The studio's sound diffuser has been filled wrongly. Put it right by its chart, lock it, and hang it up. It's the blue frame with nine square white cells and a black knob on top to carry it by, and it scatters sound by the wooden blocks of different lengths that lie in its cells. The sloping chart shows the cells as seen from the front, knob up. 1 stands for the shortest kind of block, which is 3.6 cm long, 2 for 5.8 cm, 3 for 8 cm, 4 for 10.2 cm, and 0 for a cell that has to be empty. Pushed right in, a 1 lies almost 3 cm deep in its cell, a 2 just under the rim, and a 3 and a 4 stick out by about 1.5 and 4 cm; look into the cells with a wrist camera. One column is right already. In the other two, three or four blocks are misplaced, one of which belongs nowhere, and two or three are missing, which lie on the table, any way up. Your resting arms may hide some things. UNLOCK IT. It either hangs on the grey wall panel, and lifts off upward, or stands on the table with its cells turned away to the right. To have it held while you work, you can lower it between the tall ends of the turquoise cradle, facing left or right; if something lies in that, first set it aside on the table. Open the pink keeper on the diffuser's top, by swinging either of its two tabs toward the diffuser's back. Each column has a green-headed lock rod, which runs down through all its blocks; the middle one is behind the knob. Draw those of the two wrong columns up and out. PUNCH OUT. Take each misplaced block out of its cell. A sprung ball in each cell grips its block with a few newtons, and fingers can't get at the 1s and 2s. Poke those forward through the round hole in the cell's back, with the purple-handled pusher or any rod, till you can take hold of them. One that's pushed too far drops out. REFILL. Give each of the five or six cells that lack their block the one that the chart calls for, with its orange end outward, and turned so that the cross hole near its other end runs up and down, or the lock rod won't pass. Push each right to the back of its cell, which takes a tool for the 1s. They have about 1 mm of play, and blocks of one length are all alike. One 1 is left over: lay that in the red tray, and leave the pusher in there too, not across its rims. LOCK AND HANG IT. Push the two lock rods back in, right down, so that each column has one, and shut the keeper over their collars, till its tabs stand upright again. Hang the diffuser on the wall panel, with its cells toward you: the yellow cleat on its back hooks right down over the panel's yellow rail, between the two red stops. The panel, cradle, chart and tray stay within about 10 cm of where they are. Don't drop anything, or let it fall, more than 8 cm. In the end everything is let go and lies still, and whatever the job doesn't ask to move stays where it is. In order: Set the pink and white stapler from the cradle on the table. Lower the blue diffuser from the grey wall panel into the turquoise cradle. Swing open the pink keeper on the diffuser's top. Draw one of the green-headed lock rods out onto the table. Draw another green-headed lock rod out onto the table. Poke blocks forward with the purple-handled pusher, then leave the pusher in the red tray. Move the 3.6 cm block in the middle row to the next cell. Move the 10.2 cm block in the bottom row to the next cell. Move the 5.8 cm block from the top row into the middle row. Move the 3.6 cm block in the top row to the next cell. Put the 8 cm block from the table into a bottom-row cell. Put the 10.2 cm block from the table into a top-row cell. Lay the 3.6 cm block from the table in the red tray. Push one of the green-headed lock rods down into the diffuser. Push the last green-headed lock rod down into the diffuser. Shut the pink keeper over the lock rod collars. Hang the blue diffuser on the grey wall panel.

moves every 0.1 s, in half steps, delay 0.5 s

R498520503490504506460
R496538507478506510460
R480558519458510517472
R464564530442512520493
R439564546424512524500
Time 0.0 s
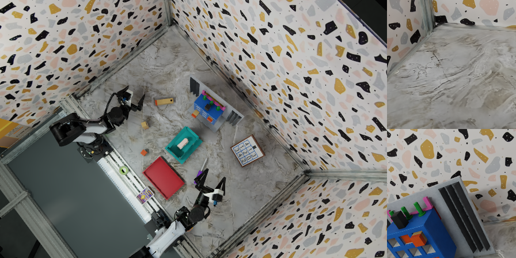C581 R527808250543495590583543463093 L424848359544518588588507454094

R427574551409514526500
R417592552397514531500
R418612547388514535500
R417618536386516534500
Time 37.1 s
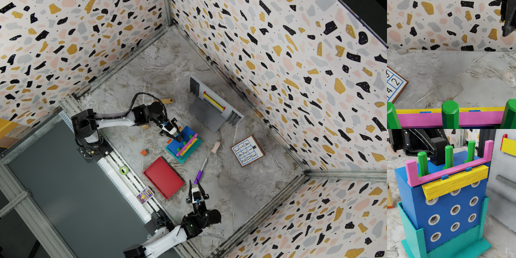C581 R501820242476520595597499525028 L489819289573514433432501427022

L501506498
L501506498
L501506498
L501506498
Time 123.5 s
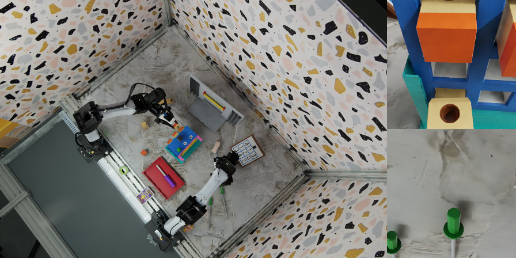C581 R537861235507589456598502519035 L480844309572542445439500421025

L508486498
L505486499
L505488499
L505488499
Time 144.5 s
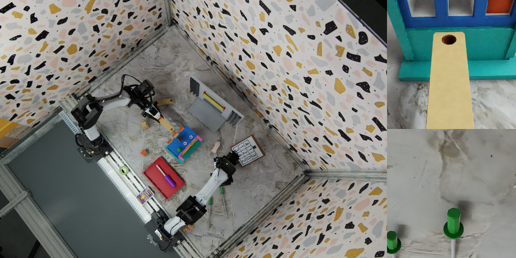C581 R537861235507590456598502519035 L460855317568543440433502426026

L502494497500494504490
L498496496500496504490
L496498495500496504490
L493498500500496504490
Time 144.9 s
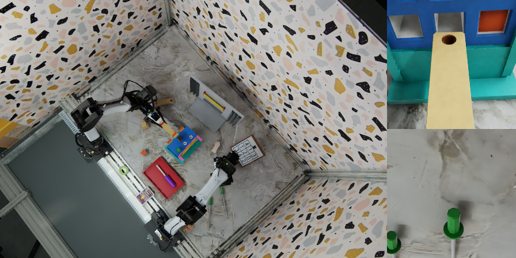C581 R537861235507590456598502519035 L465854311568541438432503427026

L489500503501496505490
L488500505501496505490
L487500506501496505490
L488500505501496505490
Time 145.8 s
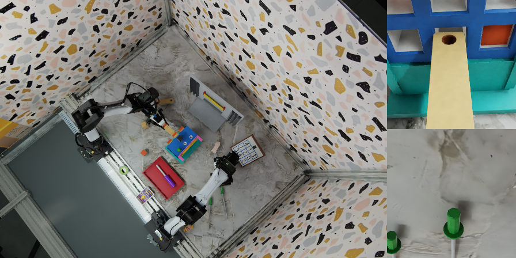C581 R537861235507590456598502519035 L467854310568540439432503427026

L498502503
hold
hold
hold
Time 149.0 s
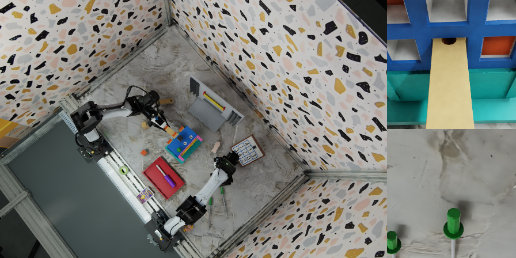C581 R537861235507590456598502519035 L469853306568543441433503425026

L518502492
L518502492
L518502492
L519502490
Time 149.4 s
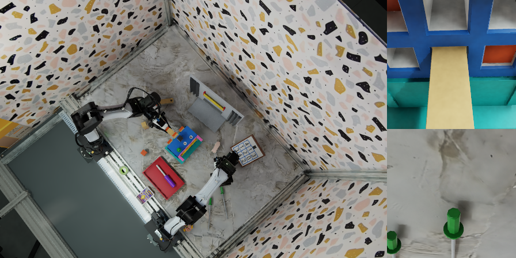C581 R537861235507590456598502519035 L471853305568543441434503425026

L519502490
L522502490
L522502490496504495490
L522502490498504496490
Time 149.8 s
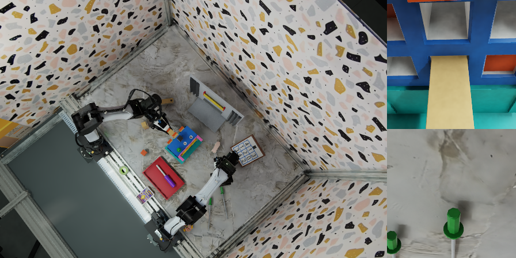C581 R537861235507590456598502519035 L472853303568544442434502425026

L526502487499504495490
L527500485499504495490
L527500485499504495490
L528500484500504496490
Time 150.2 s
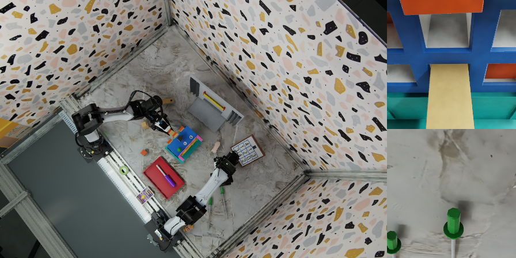C581 R537861235507590456598502519035 L474853302569544442435502424026

L529500482500504496490
L529500482500504496490
L500500500500500500490
L500500500
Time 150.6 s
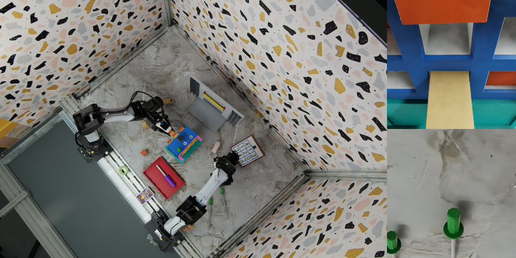C581 R537861235507590456598502519035 L475853301569543441435501424026

hold
hold
L504500498
L507500495
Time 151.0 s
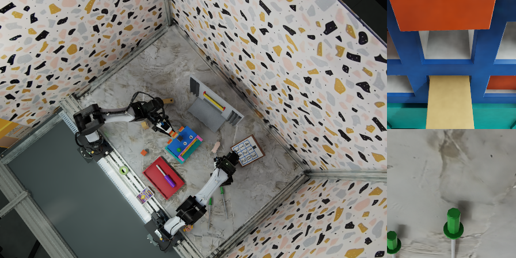C581 R537861235507590456598502519035 L475854300569543442435501424026

L511500493
L516500488
L517500487
L521500484
L500500500
hold
hold
hold
L500500500500500500519
L500500500500500500519
L500500500500500500517
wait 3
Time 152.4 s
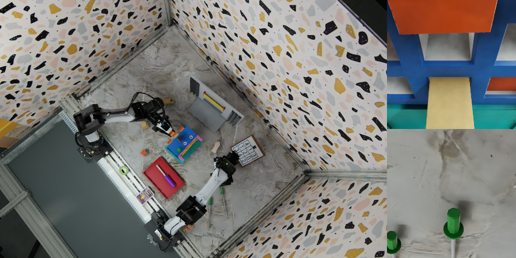C581 R537861235507590456598502519035 L475854300569543442435501424026

L493498505498504496500
L482498511495506493500
L472500521493508489500
L463502532491508488500
L470502531493506489500
L475504523493506492500
L481508510493506496500
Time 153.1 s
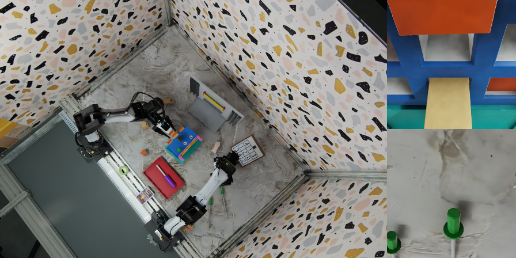C581 R537861235507590456598502519035 L475853300568542440434501425043

L484514507494504499500
L488516505495504501500
L489516503495502501500
L492516502494502503460
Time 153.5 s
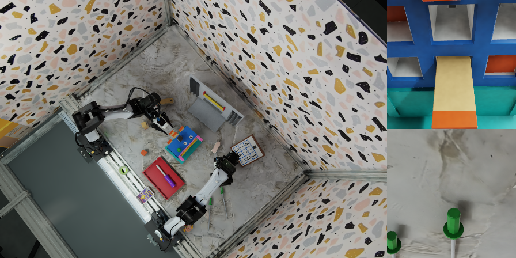C581 R537861235507590456598502519035 L471852305570537439434503425043

L492516502495500504460
L494516503496500502477
L494516503
L495514504
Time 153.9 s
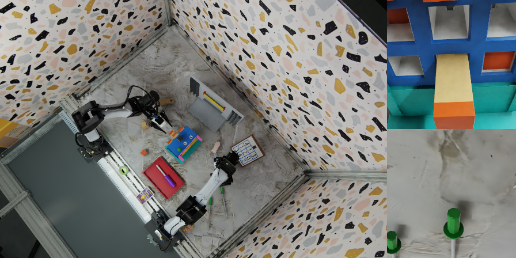C581 R537861235507590456598502519035 L470852306570535438433503426043

L498510503
L510504494
L520498486
L521496487
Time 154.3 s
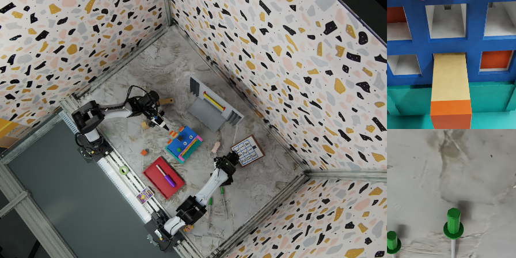C581 R537861235507590456598502519035 L469852306570535437433502426000

L523496483
L525498484
L524498486
L525500489
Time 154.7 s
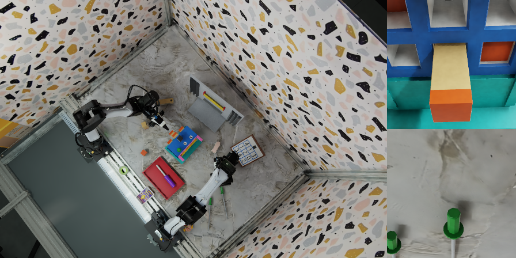C581 R537861235507590456598502519035 L470854306570534437433501426000

L524500491501494503500
L525500489
L522500485
L520502486
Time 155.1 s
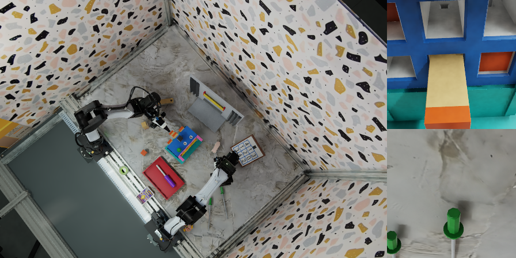C581 R537861235507590456598502519035 L472854303569533435431501427000

L517502491
L515502495
L512502495
L511502497
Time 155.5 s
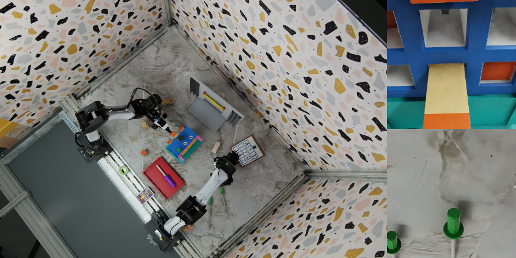C581 R537861235507590456598502519035 L473853302569533436432500427000

L511502497
L511502497
L509502496
L507502500
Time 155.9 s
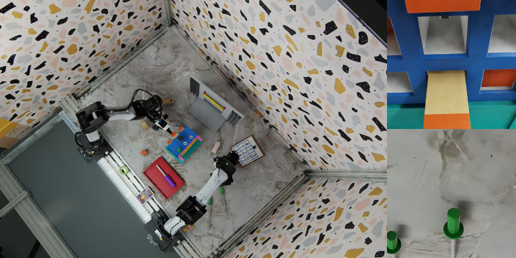C581 R537861235507590456598502519035 L474853301569533436432500427000

L505502499
L505500499
L504500498
hold
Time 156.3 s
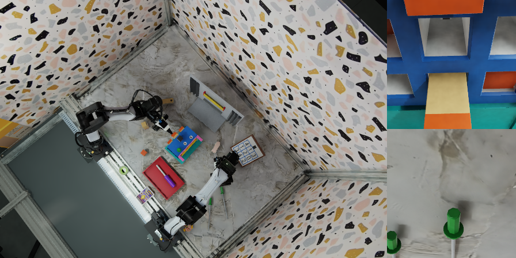C581 R537861235507590456598502519035 L475854301570533436433500426000

L490502506503504499500
L473504515503506499500
L453504530502506501500
L434500547
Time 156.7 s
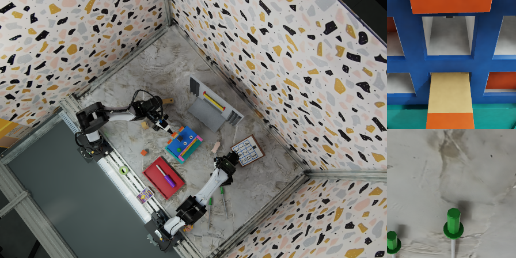C581 R537861235507590456598502519035 L475854301570534437433499426000

L437486549497502501540
L447470536496504500540
L472438509497504501527
L491412495500504500500
L507382483502504501500
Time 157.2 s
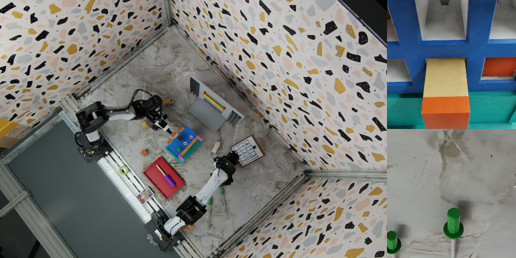C581 R537861235507590456598502519035 L471857305569537438433499426000

L517368478502502504500
L518378473503502506500
L512392475502500508500
L502422485500498507500
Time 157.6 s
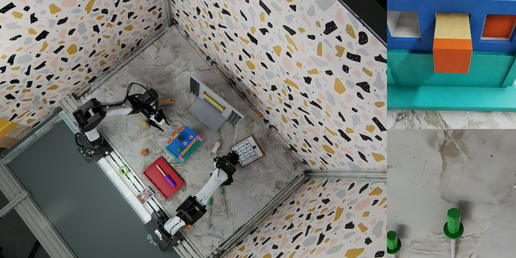C581 R537861235507590456598502519035 L466854309568539438434496425040

L497440489499498506500
L494456494
L493458496500498500500
L492462498
